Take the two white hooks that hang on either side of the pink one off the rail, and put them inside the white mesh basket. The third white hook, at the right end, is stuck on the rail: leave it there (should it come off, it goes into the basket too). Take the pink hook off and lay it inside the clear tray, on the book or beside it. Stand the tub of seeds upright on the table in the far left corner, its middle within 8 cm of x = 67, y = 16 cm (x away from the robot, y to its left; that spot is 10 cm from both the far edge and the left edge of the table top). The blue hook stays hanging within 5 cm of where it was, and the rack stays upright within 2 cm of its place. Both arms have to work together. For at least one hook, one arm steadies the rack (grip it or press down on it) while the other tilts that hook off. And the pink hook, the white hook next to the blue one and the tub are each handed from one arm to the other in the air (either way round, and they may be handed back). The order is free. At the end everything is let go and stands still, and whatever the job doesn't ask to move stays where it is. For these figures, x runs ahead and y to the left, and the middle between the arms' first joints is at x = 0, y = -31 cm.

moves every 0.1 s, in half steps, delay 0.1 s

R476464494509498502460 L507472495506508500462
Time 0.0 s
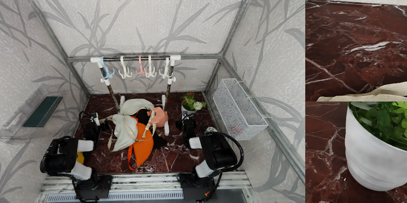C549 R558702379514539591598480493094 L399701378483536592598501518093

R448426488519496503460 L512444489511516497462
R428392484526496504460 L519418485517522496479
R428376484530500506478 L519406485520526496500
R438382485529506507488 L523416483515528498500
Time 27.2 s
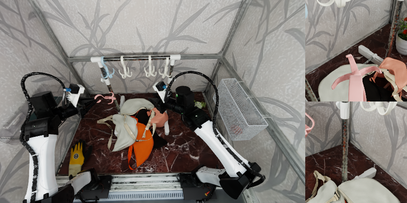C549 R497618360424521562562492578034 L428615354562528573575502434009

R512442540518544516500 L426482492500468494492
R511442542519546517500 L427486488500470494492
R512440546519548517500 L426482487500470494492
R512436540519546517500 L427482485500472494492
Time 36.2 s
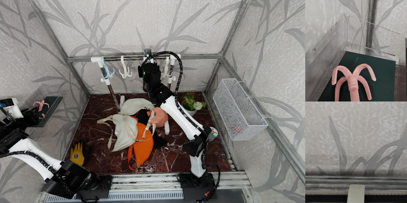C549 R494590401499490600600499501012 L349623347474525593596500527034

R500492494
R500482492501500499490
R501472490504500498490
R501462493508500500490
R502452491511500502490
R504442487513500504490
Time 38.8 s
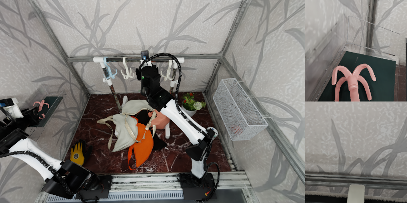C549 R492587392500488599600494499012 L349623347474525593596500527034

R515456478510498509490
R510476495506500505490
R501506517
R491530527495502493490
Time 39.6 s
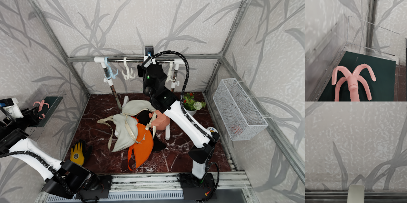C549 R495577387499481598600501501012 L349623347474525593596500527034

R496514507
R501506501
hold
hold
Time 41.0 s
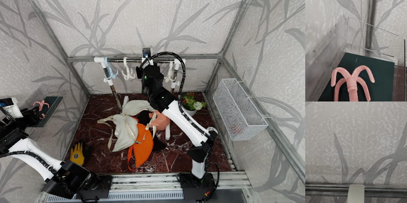C549 R493581389498484599600498501012 L349619346474523594596500526045

R503494497 L565432502521528500500
R503494497 L567470512514528496500
R503494497 L576484518514528496500
R503494497 L586492524514530499500
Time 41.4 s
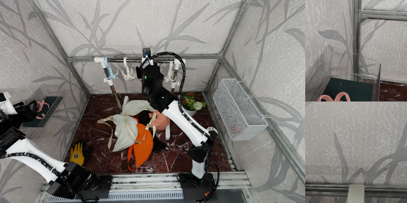C549 R493581389498484599600498501012 L355609346481514597598499519050

R503494497 L593500528514532499500
R503494497 L566498519510524501500
R503494497 L562496521510524501500
R503494497 L565500527511526499500
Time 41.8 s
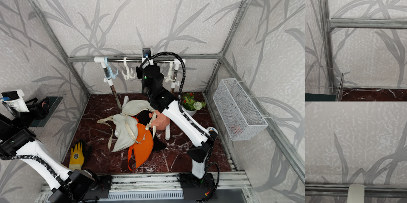C549 R493581389498484599600498501012 L370607350497508600600498503050

R503494497 L575506530513528498500
R503494497 L580504534514532496500
R503496497 L577498535515532498500
L561498531514528499500
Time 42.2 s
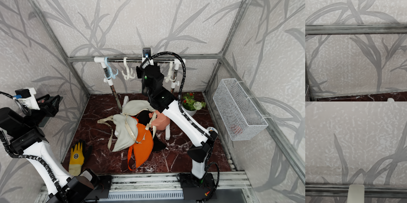C549 R493580389498483599600498501012 L382607356513503599599497487050

L558502537515530498500
L562504542517536496500
L548506536513530495500
L547510543514532494500
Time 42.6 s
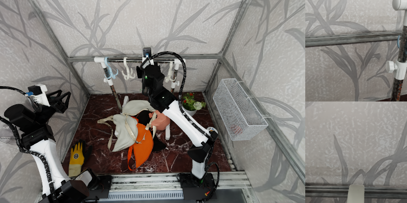C549 R494580388498483599600499501012 L394607362530496595595497469050

L552508547515536492500
R499504501 L541510538513530495500
R497504503 L547510540513532495500
R497504503 L553506540515536495500
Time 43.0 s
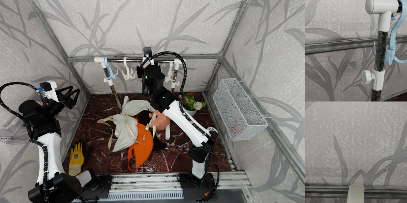C549 R494580388498483599600499501012 L402608369546489588588494453050

R499504501 L547506532514530496500
R499504501 L544514535513530495500
R499504501 L541512529513528495500
L543510531513530495500
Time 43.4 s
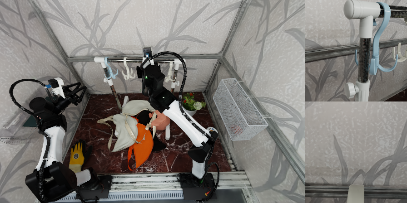C549 R494580388498483599600499501012 L409608375559483579580495440050

L532510521508522497500
L526506513510518498500
L523498507511516499500
L525500512510516498500
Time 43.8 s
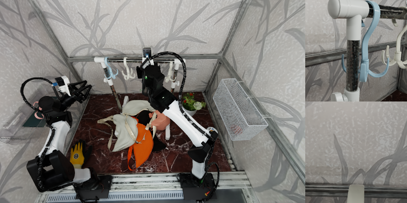C549 R494580388498483599600498501012 L414610379567478571572496431050

L519504515507514498500
L517502510507512498500
L515500508506512500500
L513500509506510500500
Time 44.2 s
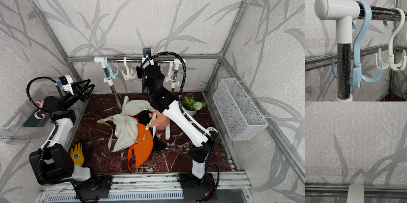C549 R494580388498483599600499501012 L418610381572475565567497425050

L513502512504510498500
L510506509501508499500
L506506508
L502506504
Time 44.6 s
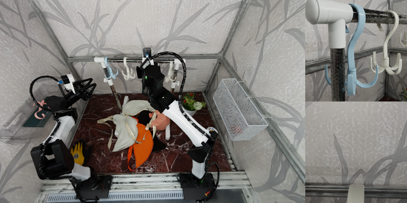C549 R494580388498483599600499501012 L420610383575473561563499422050

L500506503
L499508504
L499510504
L499510507
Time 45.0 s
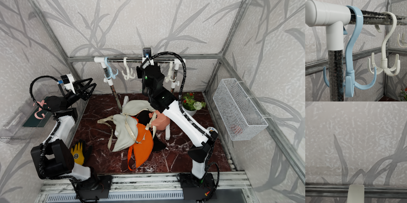C549 R494580388498483599600499501012 L420609382575473560563499422050

L497508506
L499506504
hold
hold
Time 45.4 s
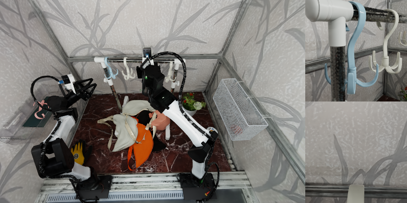C549 R494580388498483599600499501012 L420610383575473560562498422050

hold
R500498500 L503530506499494501500
R500494500 L506560514497488503500
R500492500 L509586519496482504500
R500490500 L507590522497478503500
R499490501 L502582521500474506500
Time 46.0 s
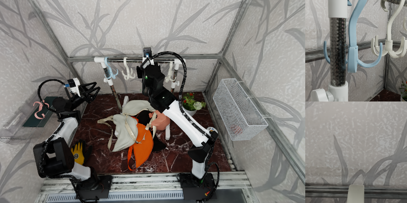C549 R494579388498483598600499501012 L422620385574477563564496423050

R496496504 L501576520503472506500
R492504506 L504576525505472507500
R488512511497500494490 L507576531505472507500
R485518513495502493490 L506566532505474507500
